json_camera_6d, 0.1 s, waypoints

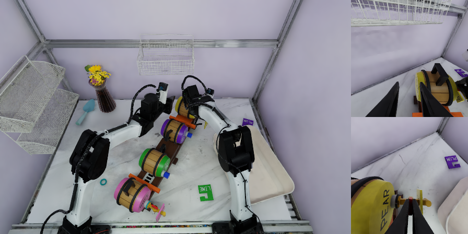R 149 -20 982, 34 8 94, 85 40 -34, 5. L -29 -101 947, 46 -55 70, 89 36 -30, 40. Camera 884, 0 -64 -77
{"right": {"position": [0.149, -0.020, 0.982], "rotation": [0.398, -0.915, -0.071, 0.851, 0.397, -0.344], "gripper": 0.005}, "left": {"position": [-0.029, -0.101, 0.947], "rotation": [0.083, -0.752, -0.653, 0.886, 0.356, -0.298], "gripper": 0.040}}

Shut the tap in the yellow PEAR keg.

{"right": {"position": [0.151, -0.020, 0.983], "rotation": [0.397, -0.915, -0.072, 0.852, 0.396, -0.343], "gripper": 0.022}, "left": {"position": [-0.029, -0.101, 0.948], "rotation": [0.082, -0.752, -0.654, 0.888, 0.353, -0.294], "gripper": 0.040}}
